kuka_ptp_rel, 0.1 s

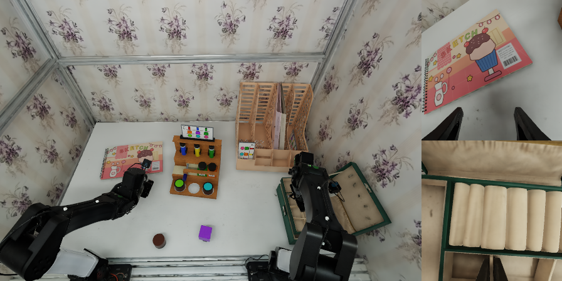R joints -18 76 55 -62 22 65, 201 -431 113, 1 -39 -92, -99 -10 4, 2. L joints -26 84 31 10 -25 9, 349 216 71, 79 10 -60, -20 -89 -40, 59. Camera -127 -76 873, 65 -1 -76, -2 -100 0

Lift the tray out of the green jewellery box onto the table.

R: PTP_REL {A1 -0.01, A2 -0.15, A3 -0.19, A4 0.01, A5 0.00, A6 0.02}
R: GRIP(0.0)
L: GRIP(59.9)
